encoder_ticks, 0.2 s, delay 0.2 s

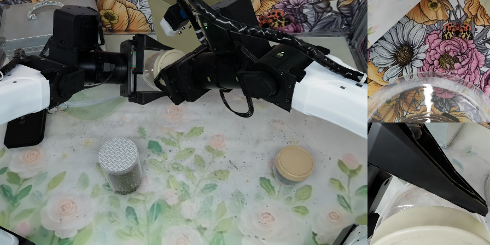R joints 45 85 75 -26 -3 2, 310 10 268, 55 59 -59, 71 -70 -5, 78. L joints -23 86 59 0 48 -114, 329 25 251, 25 -92 -30, 73 -3 68, 79. Camera -120 -3 704, 58 -1 -81, 0 -100 1
2555,3012,2902,1747,2014,2073,78,1789,3027,2720,2043,2596,755,79

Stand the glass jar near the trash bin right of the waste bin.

2548,3009,2915,1752,2020,2109,61,1790,3022,2722,2055,2586,757,94
